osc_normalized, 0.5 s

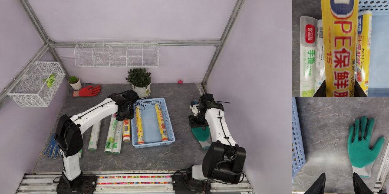R 277 -354 141, 20 3 -98, 10 -99 -1, 46. L 339 57 135, 28 2 -96, 8 -100 0, 38. Camera -114 -61 879, 63 -1 -77, -1 -100 0

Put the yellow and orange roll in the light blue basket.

[0.000, 0.000, 0.000, 0.000, 0.000, 0.000, 0.02, 0.048, -0.450, -0.007, -0.001, -0.076, 0.001, 1.00]
